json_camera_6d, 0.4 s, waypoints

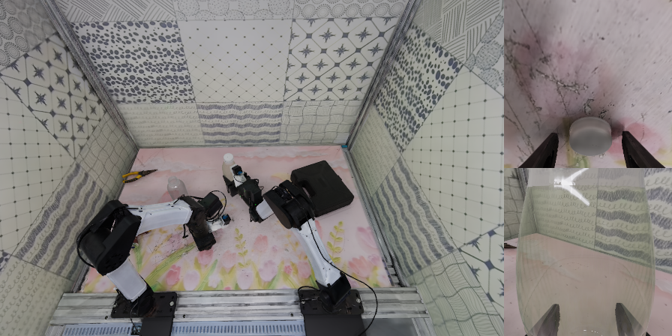R -97 30 1017, -58 -59 56, 82 -46 35, 51. L -185 283 884, 1 64 77, 51 66 -55, 59. Camera 879, -1 -63 -77
{"right": {"position": [-0.097, 0.030, 1.017], "rotation": [-0.049, -0.663, -0.747, 0.817, -0.457, 0.352], "gripper": 0.051}, "left": {"position": [-0.185, 0.283, 0.884], "rotation": [0.858, -0.398, 0.324, 0.513, 0.658, -0.551], "gripper": 0.059}}

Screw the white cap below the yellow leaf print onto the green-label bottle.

{"right": {"position": [-0.097, 0.030, 1.017], "rotation": [-0.049, -0.662, -0.748, 0.817, -0.457, 0.352], "gripper": 0.045}, "left": {"position": [-0.182, 0.287, 0.889], "rotation": [0.859, -0.405, 0.314, 0.512, 0.658, -0.552], "gripper": 0.060}}
